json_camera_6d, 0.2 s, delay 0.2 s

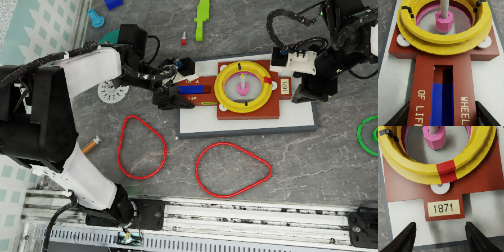R 257 -94 674, -28 30 91, 19 -91 36, 64. L 2 -91 745, 83 20 51, -4 95 -30, 72. Camera 712, -20 -31 -93
{"right": {"position": [0.257, -0.094, 0.674], "rotation": [-0.941, -0.271, -0.204, 0.186, -0.914, 0.361], "gripper": 0.064}, "left": {"position": [0.002, -0.091, 0.745], "rotation": [0.550, -0.232, -0.802, -0.044, 0.951, -0.305], "gripper": 0.072}}

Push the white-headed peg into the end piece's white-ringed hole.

{"right": {"position": [0.274, -0.109, 0.662], "rotation": [-0.841, -0.540, -0.026, 0.514, -0.814, 0.272], "gripper": 0.053}, "left": {"position": [0.002, -0.091, 0.745], "rotation": [0.549, -0.232, -0.803, -0.044, 0.952, -0.304], "gripper": 0.031}}
